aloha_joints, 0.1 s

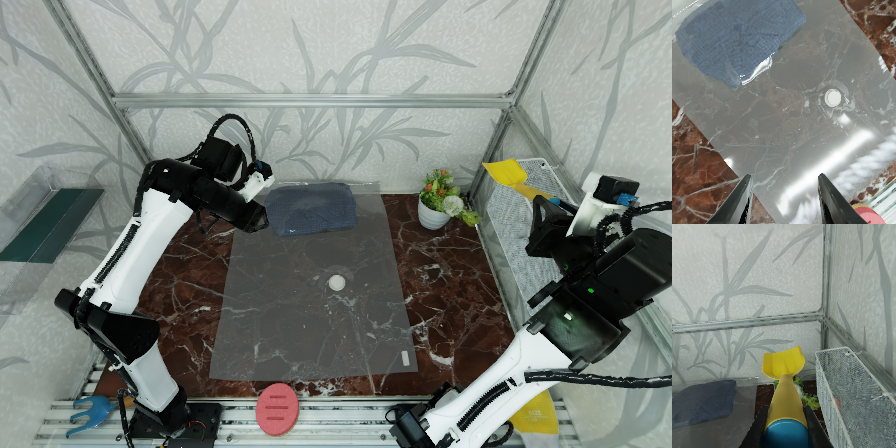R joints -55 54 82 -33 -54 1, 241 -415 496, 100 -3 -5, -3 -100 -9, 24. L joints -24 104 123 -81 7 9, 363 117 311, 36 -31 -88, -58 -81 5, 46. Camera -121 -71 885, 63 1 -77, 0 -100 0
[-0.414, 1.808, 2.141, -1.411, 0.123, 0.149, 0.48, -0.968, 0.946, 1.428, -0.568, -0.937, 0.019, 0.26]

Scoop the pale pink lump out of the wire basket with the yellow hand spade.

[-0.406, 1.807, 2.143, -1.407, 0.114, 0.205, 0.47, -1.093, 1.004, 1.501, -0.665, -1.070, -0.005, 0.00]
